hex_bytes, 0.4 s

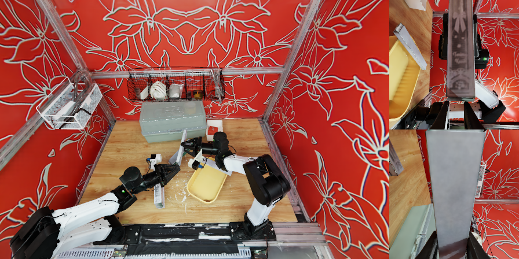R -71 632 459, -99 1 15, -1 -100 2, 32. L -95 633 341, 90 4 44, 3 -100 4, 16. Camera 859, -2 74 67, 100 3 0

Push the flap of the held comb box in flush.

800800800800800800B8285180782E800800800D5A
